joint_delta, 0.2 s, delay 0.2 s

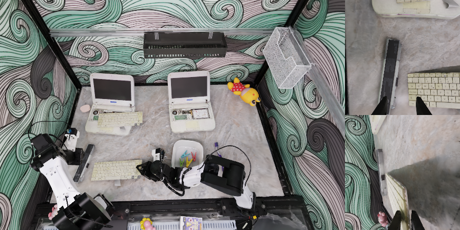R joints 71 118 52 38 5 89, 185 170 49, 38 79 -47, -13 -46 -88, 13. L joints 41 66 53 -57 20 42, 220 423 158, 46 -4 -88, -8 -100 0, 33. Camera -111 33 987, 53 -3 -84, -3 -100 1

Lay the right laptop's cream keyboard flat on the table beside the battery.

R502511548350526488513 L500500500500500500501
